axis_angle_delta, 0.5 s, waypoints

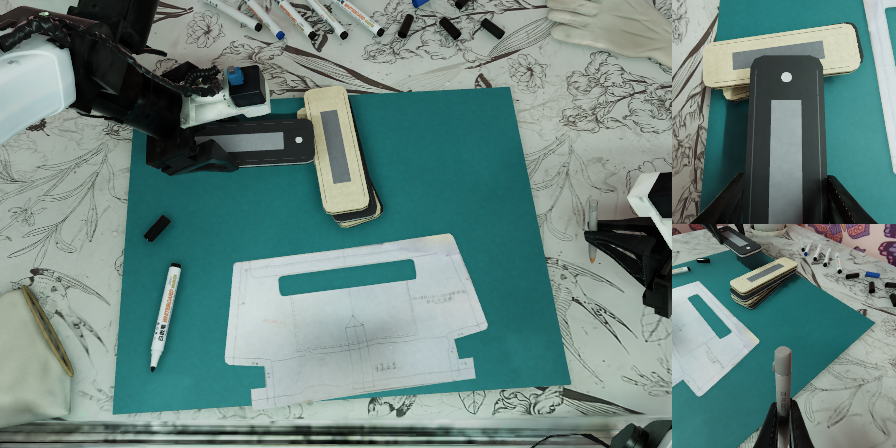R 248 -319 108, 56 68 -47, 77 -63 1, 8. L 397 74 88, 6 -57 -82, -100 -1 -7, 55. Camera 23 -24 712, 39 -3 -92, -7 -100 0

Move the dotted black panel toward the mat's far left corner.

right position: 0.0 0.0 0.0; gripper: 0.0
left position: 7.6 4.7 -4.2; rotation: -0.56 0.46 -0.69 2.3; gripper: 4.5
